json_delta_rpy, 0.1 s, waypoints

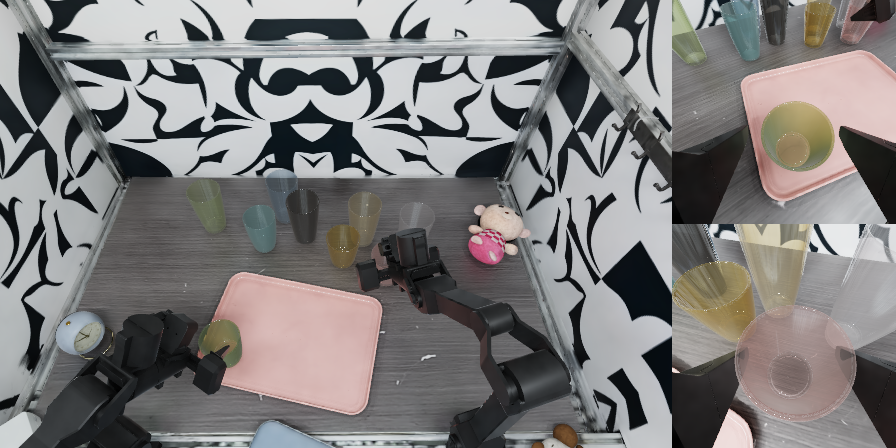R 404 -185 82, 73 22 -65, 29 -96 0, 77. L 194 189 124, 66 -41 -63, -53 -85 0, 86. Camera -123 -60 888, 62 0 -79, 0 -100 0

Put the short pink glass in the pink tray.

{"right": {"position": {"x": -44.8, "y": 33.6, "z": 24.5}, "rotation": {"roll": 0.1, "pitch": -0.5, "yaw": 6.8}, "grip": 0.65}, "left": {"position": {"x": 80.2, "y": -12.9, "z": 12.1}, "rotation": {"roll": 0.3, "pitch": 0.5, "yaw": 3.7}}}
